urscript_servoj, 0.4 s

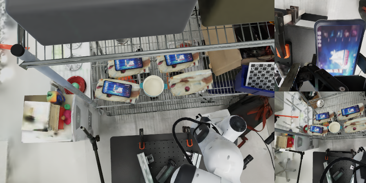R joints 11 20 -40 -149 18 156 123, 317 -239 95, -15 -2 -99, 21 -98 -2, 79. Camera 339 165 1311, 19 0 -98, -1 -100 0
servoj([0.1985, 0.3519, -0.7028, -2.6072, 0.3141, 2.7277, 2.1386])
rq_move(26)

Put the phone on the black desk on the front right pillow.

servoj([0.0934, 0.2531, -0.6081, -2.5266, 0.1944, 2.6141, 1.4838])
rq_move(143)
